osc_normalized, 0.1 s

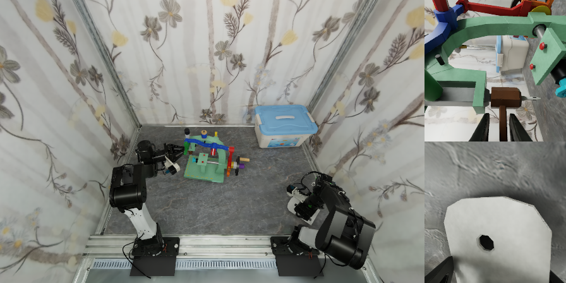R 149 -387 26, 2 1 -100, 65 -76 1, 78. L 391 203 192, 31 -95 -3, -3 2 -100, 22. Camera -126 60 897, 63 0 -78, 0 -100 0

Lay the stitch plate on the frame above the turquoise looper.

[0.000, 0.001, 0.002, 0.000, 0.000, 0.000, -0.76, 0.000, 0.000, 0.000, 0.000, 0.000, 0.000, 0.54]
